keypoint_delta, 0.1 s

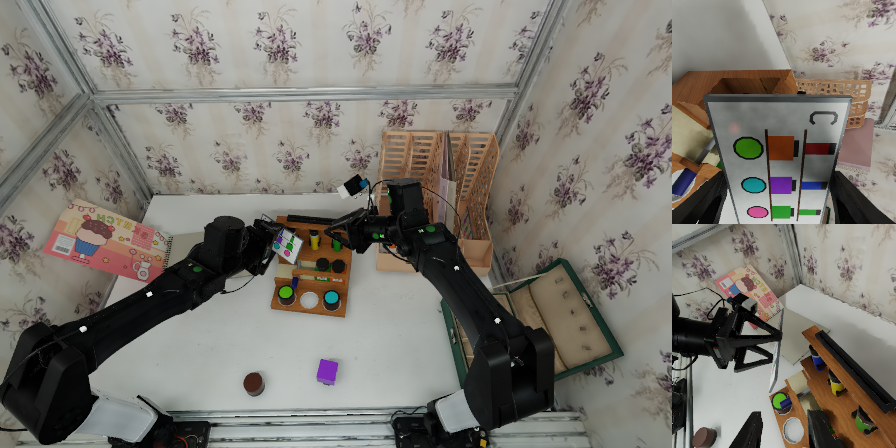R -6 583 483, -85 39 36, 48 29 83, 29. L -151 661 509, 46 48 75, 36 -87 34, 73. Camera 873, 0 76 65, 100 0 0

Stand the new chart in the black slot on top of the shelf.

R498496503497497496501499504 L540470494473480504527418542
